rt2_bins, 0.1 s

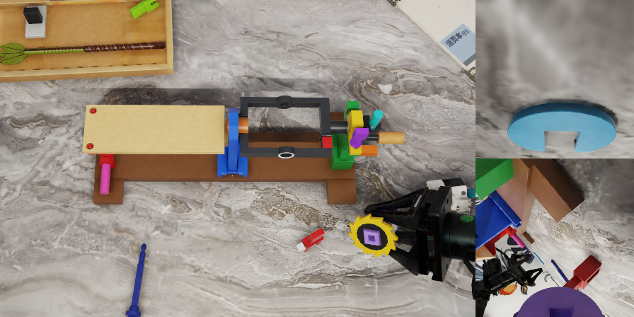R 206 -203 69, 25 84 -48, -66 -21 -72, 40. L 179 392 30, -22 -31 -93, 83 -56 -1, 86. Camera -4 -6 834, 36 -2 -93, 1 -100 3

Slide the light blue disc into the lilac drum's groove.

0 128 128 128 128 128 128 255 127 127 125 128 128 128 18
